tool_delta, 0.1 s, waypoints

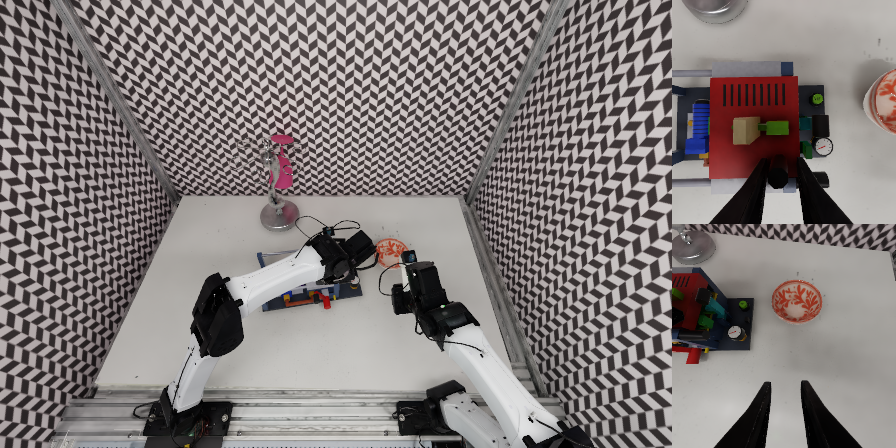R 172 742 381, -11 74 66, 99 1 16, 32. L -17 762 448, -8 88 46, 99 0 17, 30. Camera 880, -1 77 63, 100 1 0

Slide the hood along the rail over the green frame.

R500500500500500499501 L503496500500499499499
